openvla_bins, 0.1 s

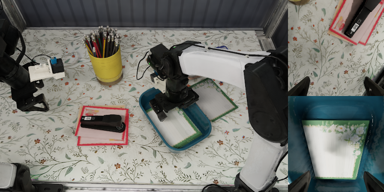R 93 50 735, 3 59 81, 86 -43 28, 88. L -302 0 672, 25 48 84, 40 74 -54, 88. Camera 704, -2 -58 -82

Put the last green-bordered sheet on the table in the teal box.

128 128 128 128 128 128 255 128 128 128 128 128 128 255
